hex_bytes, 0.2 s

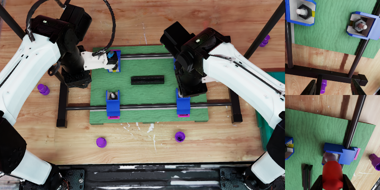R 106 728 266, -1 100 -1, 19 -1 -98, 30. L -201 713 299, 0 100 0, 24 0 -97, 49. Camera 846, -3 95 32, 100 3 0

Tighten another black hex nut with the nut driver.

7FC8008088048127FC688800800800800800800782
